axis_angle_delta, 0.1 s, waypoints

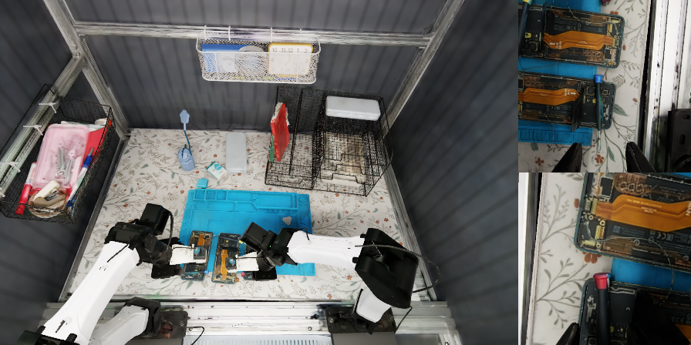R 143 7 43, -4 34 -94, 99 10 0, 35. L 140 218 118, -1 -34 -94, -100 -1 1, 35. Camera -95 23 932, 57 -4 -82, -3 -100 3

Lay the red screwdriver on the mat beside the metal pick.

right position: -0.1 -0.5 -1.5; rotation: -0.68 -0.39 -0.62 0.8; gripper: 3.4
left position: -0.1 0.0 0.0; rotation: 0.38 -0.28 0.88 0.5; gripper: 3.4
